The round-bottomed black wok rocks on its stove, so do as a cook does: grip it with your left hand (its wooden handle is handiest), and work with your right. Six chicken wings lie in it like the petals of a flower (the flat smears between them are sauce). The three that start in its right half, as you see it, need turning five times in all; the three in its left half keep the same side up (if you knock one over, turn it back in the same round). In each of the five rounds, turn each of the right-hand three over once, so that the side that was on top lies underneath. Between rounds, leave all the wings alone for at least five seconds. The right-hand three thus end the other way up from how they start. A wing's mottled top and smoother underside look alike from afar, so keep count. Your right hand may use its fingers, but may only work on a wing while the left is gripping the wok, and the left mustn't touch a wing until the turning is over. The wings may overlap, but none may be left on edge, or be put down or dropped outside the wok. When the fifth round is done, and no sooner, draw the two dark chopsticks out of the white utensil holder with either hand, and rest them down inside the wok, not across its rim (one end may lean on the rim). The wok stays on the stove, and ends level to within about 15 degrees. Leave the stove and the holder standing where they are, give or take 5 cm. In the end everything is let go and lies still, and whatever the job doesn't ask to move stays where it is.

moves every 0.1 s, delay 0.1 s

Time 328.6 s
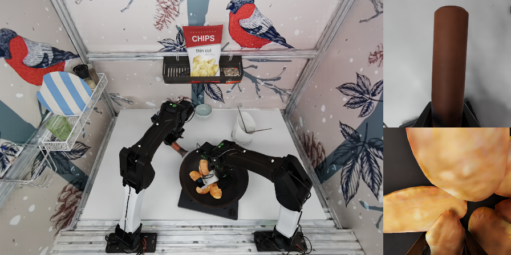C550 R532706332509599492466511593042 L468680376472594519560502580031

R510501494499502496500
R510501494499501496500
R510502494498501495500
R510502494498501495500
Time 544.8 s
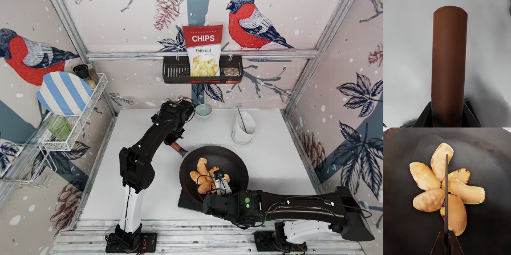C550 R523687316483574565595495530005 L468680377472594519561502579031

R494510506505504504500
R495507504503503502516
R496507502502502500516
R497507502502501499511
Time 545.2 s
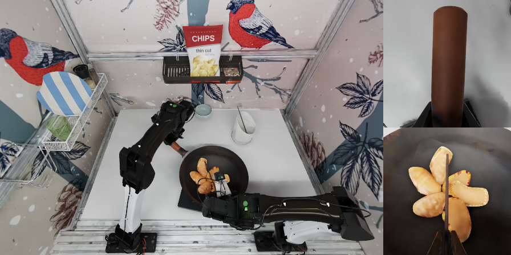C550 R522688317482571568596499527009 L468680377472594519561502579031

R498507501
R499507501
R502507500
R503495499500500497508
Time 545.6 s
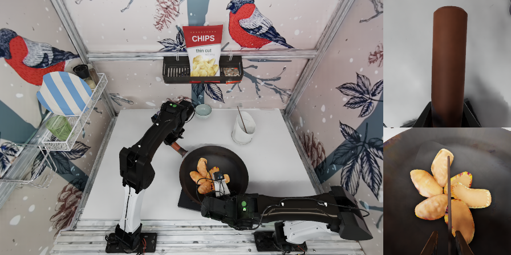C550 R521688318481569570597500526020 L468680377472594519561502579031

R504483497500500496508
R508468503500496497517
R510453510500492500513
R515446527501488503506
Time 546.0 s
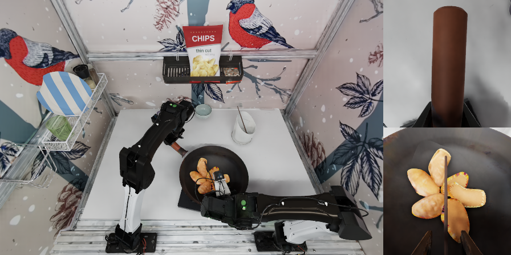C550 R523686318484571569596496527037 L468680377472594519561502579031

R520444541502486505500
R521450551504482504500
R516454555505477504500
R511455560506473505500
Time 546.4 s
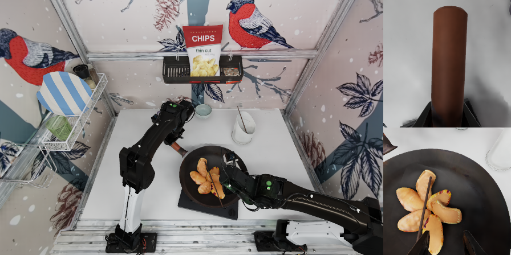C550 R532676329480572567595498530040 L468680377472594519561502579031

R508453563508471507500
R505451566510468509500
R504453568512467509500
R504456570513466509500
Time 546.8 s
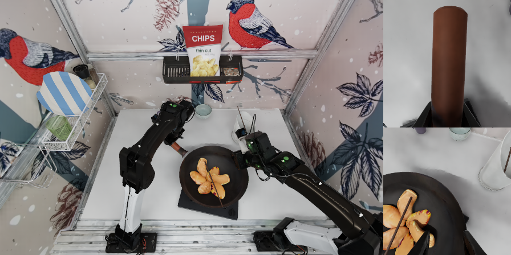C550 R546669354469573561590502543040 L468680377472594519561502579031

R505457570515467509500
R507458570516468509500
R509459569517469509500
R512463566517471508500
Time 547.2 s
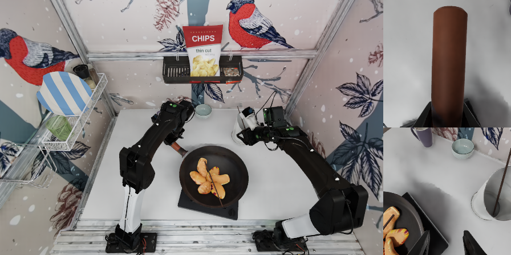C550 R554665379452569555579507561040 L468680377472594519561502579031

R513469561516473508500
R513475555514475507500
R514479552513476507500
R514483546511478507500
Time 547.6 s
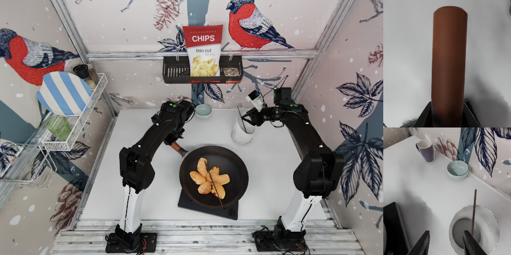C550 R561662400439561551567505574040 L468680377472594519561502579031

R514487540510480506500
R506489518507485505500
R498490499504489504500
R492488485500492504500
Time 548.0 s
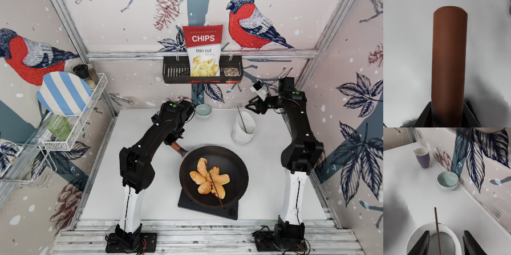C550 R569662419430554546555499584040 L468680377472594519561502579031

R493482489503494504500
R494481494505495503500
R495486496504496503500
R496487497504497502500
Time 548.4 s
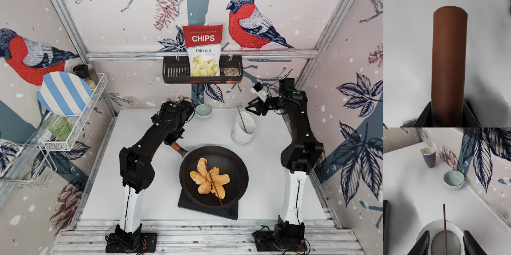C550 R568661416427553542551502586040 L468680377472594519561502579031

R497490499503498502500
R498494500
R499495500
hold
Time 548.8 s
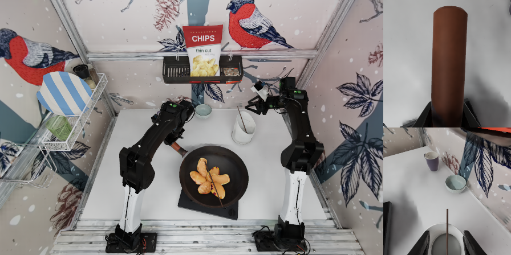C550 R567658416425551542549500587040 L468680377472594519561502579031

R501503501
R501503501
R501503501
R501503501
R500502501
R500502501
R501502501
hold
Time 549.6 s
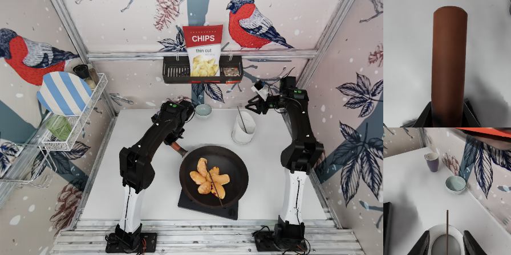C550 R567658416425550542549500587040 L468680377472594519561502579031

hold
hold
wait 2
R493506504502500502495
R486511509503500505495
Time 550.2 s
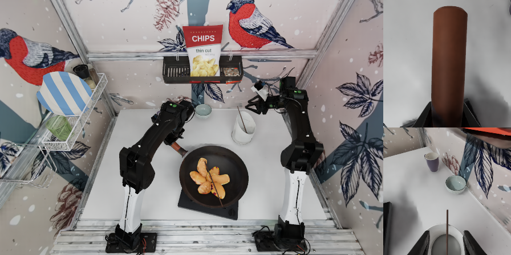C550 R567659416425550542549500587039 L468680377472594519561502579031

R478519514506501509490
R470509518513501512491
R470495517518500512494
R474483518521500512500
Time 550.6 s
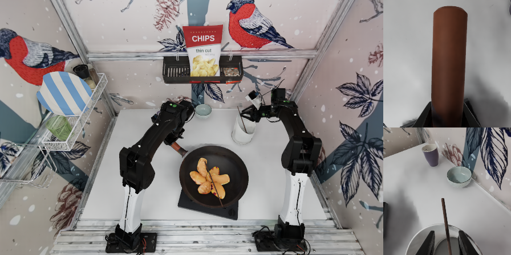C550 R562677418422548540550511586027 L468680377472594519561502579031

R484471515519500509490
R491466509516500506495
R494463504513499503490
R494468500510499502491
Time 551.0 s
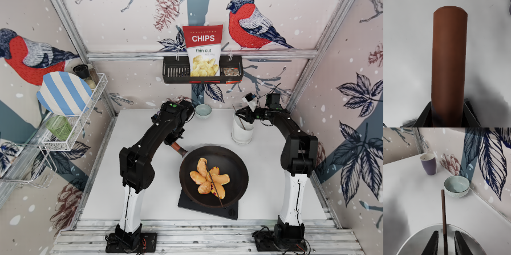C550 R558679423420538545551506586018 L468680377472594519561502579031

R495472497508499502492
R495473496507499501494
R495476496506499501495
R496485497504499500500
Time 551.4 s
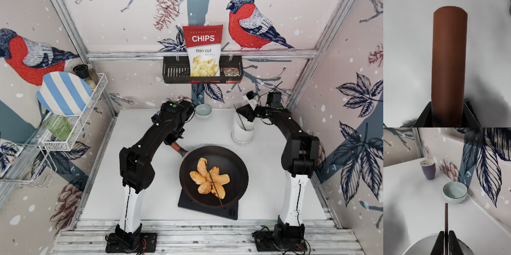C550 R558674423419535547551501586004 L468680377472594519561502579031

R497497499
R499506500
R501509500
R501509500497500500505
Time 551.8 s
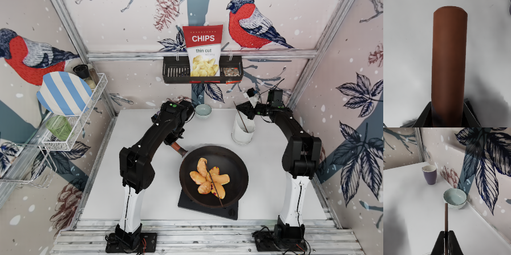C550 R557669423418532548550498587004 L468680377472594519561502579031

R501508500
R501495501499500502500
R501483501500500504500
R501467501502500506500
R501452501504500507500
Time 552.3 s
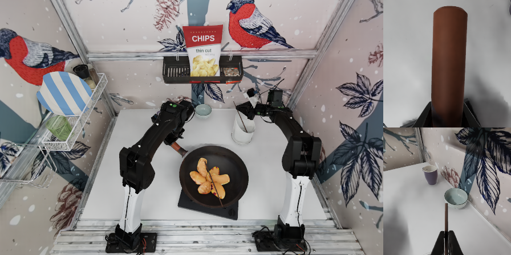C550 R557669422418532547550500587004 L468680377472594519561502579031

R502435500505500505500
R502423498505500503500
R503420488502501498500
R502431478497502495500
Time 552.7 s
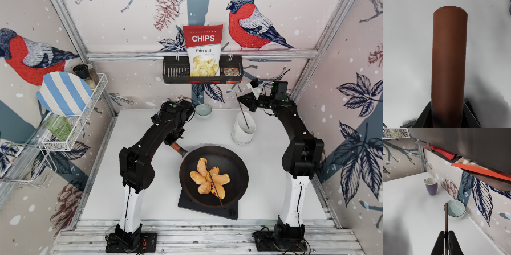C550 R556655423417527548550499587004 L468680377472594519561502579031

R502470481492502495500
R503508491489502496500
R503536502485502497500
R503537507488503497500
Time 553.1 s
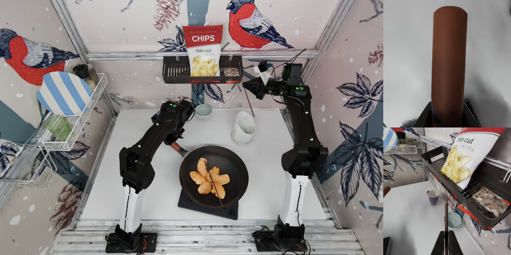C550 R556629416417525550549492587004 L468680377472594519561502579031

R503526507493502497500
R503515506497502497500
R502509505
R501504504
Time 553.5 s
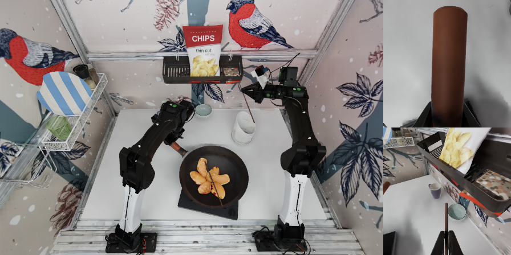C550 R556637417418531548551499586004 L468680377472594519561502579031

hold
R500496500
R500496500
R500498500
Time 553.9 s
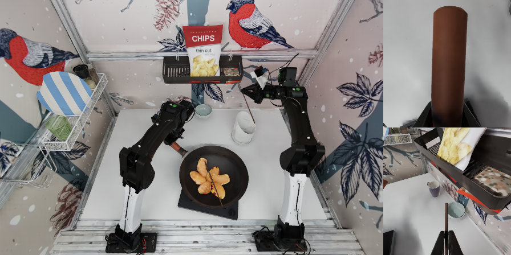C550 R557638418419532549551499586004 L468680377472594519561502579031

R500498500
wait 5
R495499492496505495500
R490501483491510489500
R483503471485516483500
R481500459482520478500
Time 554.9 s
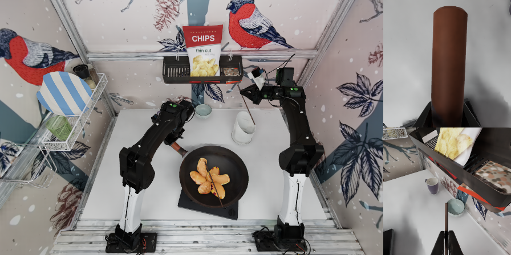C550 R556640418422537550554499584004 L468680377472594519561502579031

R481497451481524477500
R485501448480527478500
R486514447480530481500
R486527448480532483500
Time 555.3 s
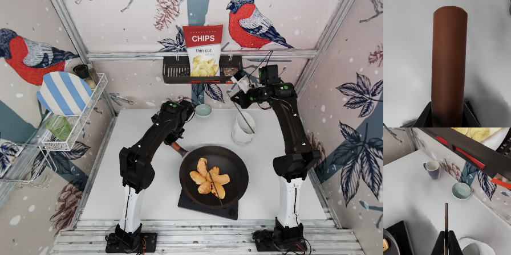C550 R542640404442562553567499574004 L468680377472594519561502579031

R484540450481533486500
R481542456486533488500
R483544458488531490500
R484540460490530492500
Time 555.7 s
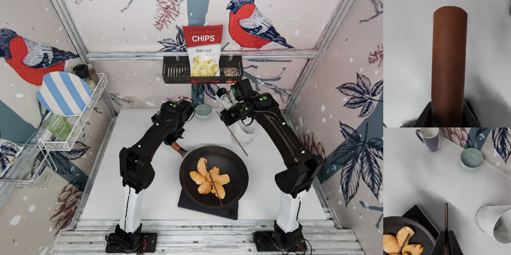C550 R529655385466582546581501558004 L468680377472594519561502579031

R488534458490528493500
R491530454489526494500
R496530455489522494500
R501535456489518494500
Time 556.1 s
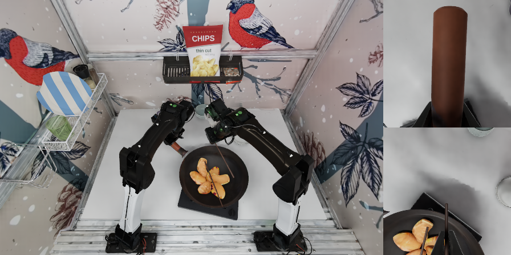C550 R519669371481590539591501542004 L468680377472594519561502579031

R507539466491514495500
R509541474494511496500
R508534488499508499500
R506527497502506501500
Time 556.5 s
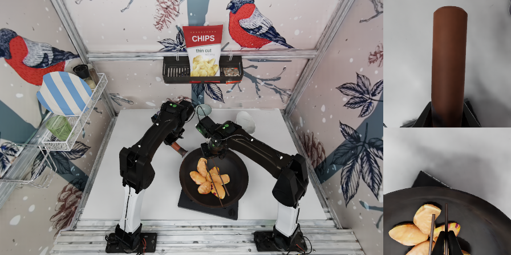C550 R518686359491596527594499533004 L468680377472594519561502579031

R504511502505504502500
R503498504505504503500
R504490504505503502500
R505489502504503501500
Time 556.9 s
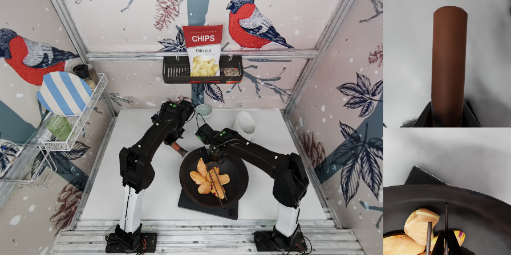C550 R518693359491596527595499532004 L468680377472594519561502579031

R507490500503503500500
R508491499503503500500
R508492499502503500500
R506497499
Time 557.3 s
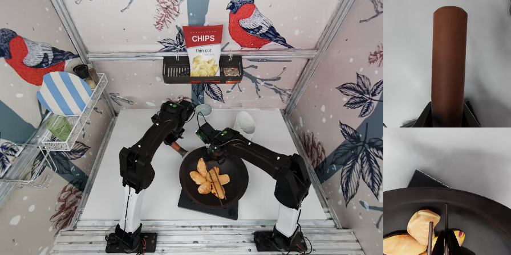C550 R518691359490595530595500530004 L468680377472594519561502579031

R504501499
R503505499
R503504499
R502503499
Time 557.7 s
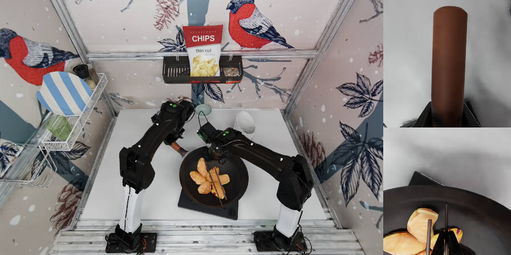C550 R519690359490594532596500529004 L468680377472594519561502579031

R501503499
R501502499
R501502499
R501502500
R500502500
hold
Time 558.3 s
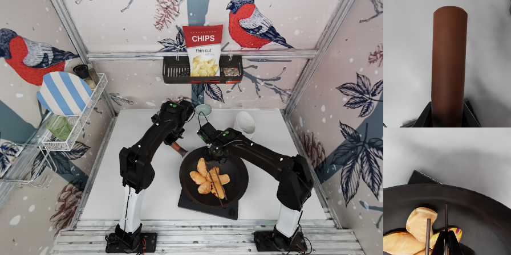C550 R519690359491595531596500529004 L468680377472594519561502579031

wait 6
R499503500
R500505500
R500505500500499500517
R500505500500499500517
R498503501501499500511
R497501502
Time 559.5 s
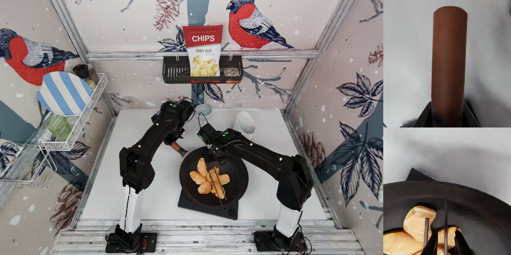C550 R520691358492595530596499529020 L468680377472594519561502579031

R498501502
R499501502
L501500500500500499517
L501500500500500499517
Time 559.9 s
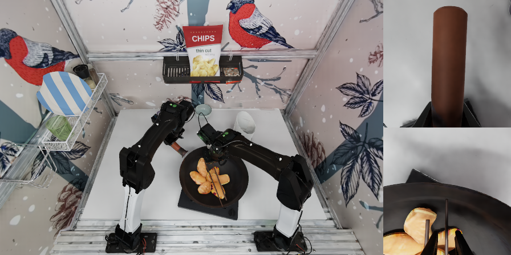C550 R519691358491595531596499529020 L468680377471594520561502580034

L506502497499500497511
L522506490496503492500
L528507488495504490500
L526507488494504489500
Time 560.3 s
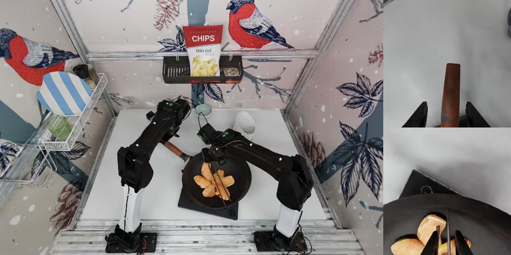C550 R519691359491595531596499529020 L462678380463590523558502582047

R501488499500500500508 L521507489494502490513
R501476498500500500508 L515506491495501491513
R501465498501496501517 L512503492495500492507
R500457499502492503513 L509500493496500494500
